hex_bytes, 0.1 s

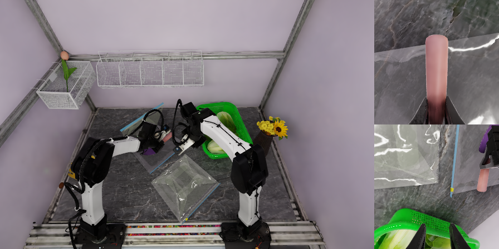R 11 729 481, -17 97 17, -69 -25 68, 32. L -156 863 575, 32 79 52, 70 17 -69, 18. Camera 894, -1 77 63, 100 1 0

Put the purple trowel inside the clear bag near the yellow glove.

800800800800800800A9E7F78038057FA7F78019CA
